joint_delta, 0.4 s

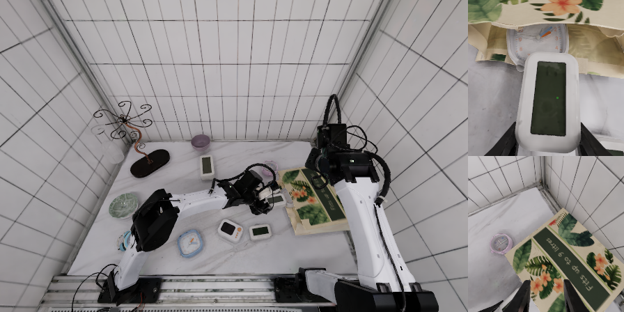R joints 0 76 90 -64 20 23, 329 -363 315, 60 -35 -72, -50 -87 0, 33. L joints -55 129 97 -16 17 11, 296 -200 77, 13 -70 -70, -96 -27 9, 53. Camera -54 -59 800, 65 0 -76, 0 -100 0

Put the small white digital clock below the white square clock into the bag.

R500500500500500500499 L501486498499500501482
